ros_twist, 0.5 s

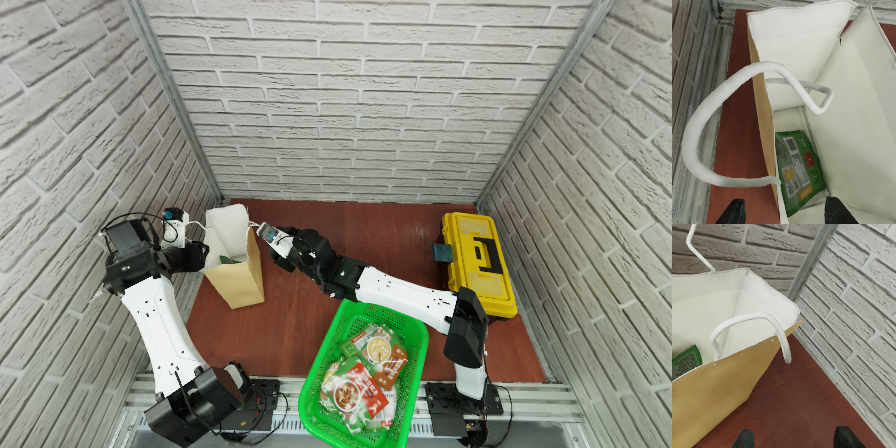R 318 214 308, 67 70 -24, 73 -55 41, 39. L 281 416 293, 72 -4 -69, 2 -100 9, 41. Camera -99 60 890, 63 0 -78, 2 -100 2

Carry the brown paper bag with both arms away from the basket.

right_twist: {linear: {x: -0.037, y: -0.036, z: 0.021}, angular: {x: 0.01, y: -0.01, z: 0.01}}
right_gripper: {position: 0.039}
left_twist: {linear: {x: -0.011, y: 0.005, z: 0.026}, angular: {x: 0.00, y: -0.01, z: 0.02}}
left_gripper: {position: 0.042}
